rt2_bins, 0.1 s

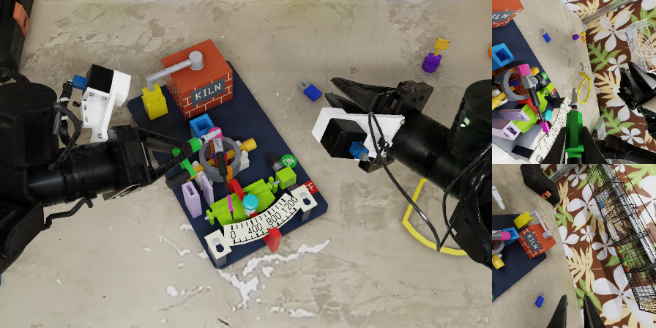R 350 -112 236, 74 65 -20, 47 -28 84, 18. L 298 80 189, 40 -83 -38, -20 -48 85, 15. Camera 11 17 709, 46 -3 -89, -3 -100 2

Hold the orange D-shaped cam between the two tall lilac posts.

0 129 122 121 125 135 122 203 127 130 127 131 119 124 255
